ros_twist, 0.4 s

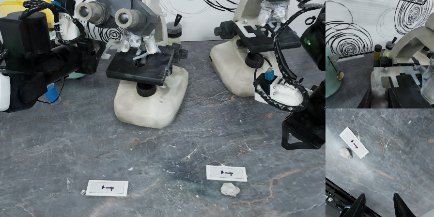R 217 -254 143, 11 12 -99, 71 -70 -1, 45. L 450 144 207, 85 -44 -28, -41 -90 15, 22. Camera -59 3 553, 66 -1 -75, -4 -100 -2

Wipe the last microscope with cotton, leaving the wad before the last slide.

right_twist: {linear: {x: 0.000, y: 0.000, z: 0.000}, angular: {x: 0.00, y: 0.00, z: 0.00}}
right_gripper: {position: 0.045}
left_twist: {linear: {x: -0.001, y: 0.001, z: -0.001}, angular: {x: 0.01, y: 0.01, z: 0.00}}
left_gripper: {position: 0.015}
